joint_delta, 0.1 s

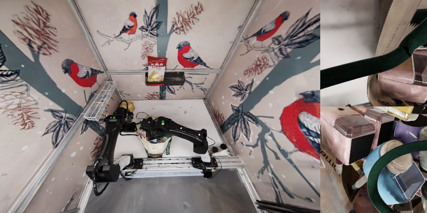R joints 75 119 133 -87 9 52, 144 112 246, 21 23 -95, 38 -91 -14, 35. L joints 0 66 73 -83 14 3, 204 266 226, 21 -23 -95, -10 -97 21, 38. Camera -120 59 884, 65 -1 -76, -2 -100 0

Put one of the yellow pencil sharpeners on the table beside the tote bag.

R500520441569525503501 L495475404607494470499
